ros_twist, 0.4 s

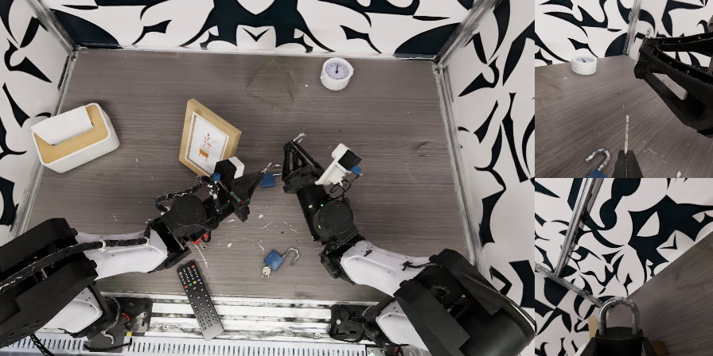R 341 -103 190, 93 35 5, 24 -52 -82, 31. L 296 -29 141, 68 -73 -12, -70 -68 20, 2. Camera 66 -47 777, 34 0 -94, 3 -100 1

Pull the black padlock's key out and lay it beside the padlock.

right_twist: {linear: {x: 0.001, y: -0.001, z: 0.001}, angular: {x: 0.00, y: 0.00, z: 0.00}}
right_gripper: {position: 0.000}
left_twist: {linear: {x: 0.000, y: 0.000, z: 0.000}, angular: {x: 0.00, y: 0.00, z: 0.00}}
left_gripper: {position: 0.000}
